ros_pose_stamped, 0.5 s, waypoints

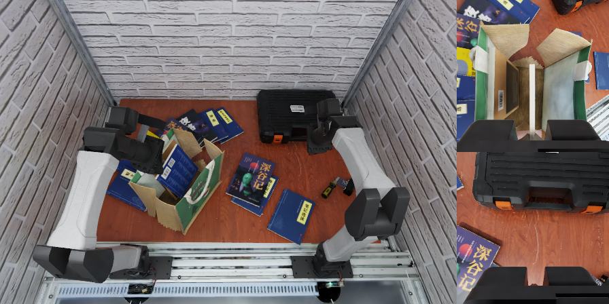R 359 -288 168, 43 1 -90, 4 -100 0, 0. L 236 225 259, 33 -40 -86, -46 -86 22, 6. Camera -118 25 928, 54 -1 -84, -1 -100 1
right_pose: {position: {x: 0.3591, y: -0.2877, z: 0.1681}, orientation: {x: -0.976, y: -0.019, z: -0.218, w: 0.003}}
right_gripper: {position: 0.0000}
left_pose: {position: {x: 0.2356, y: 0.2252, z: 0.2587}, orientation: {x: 0.941, y: -0.206, z: 0.212, w: 0.164}}
left_gripper: {position: 0.0060}

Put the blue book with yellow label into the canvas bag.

right_pose: {position: {x: 0.3592, y: -0.2878, z: 0.1683}, orientation: {x: -0.976, y: -0.019, z: -0.219, w: 0.003}}
left_pose: {position: {x: 0.2564, y: 0.2361, z: 0.2117}, orientation: {x: 0.948, y: -0.218, z: 0.181, w: 0.145}}
left_gripper: {position: 0.0000}
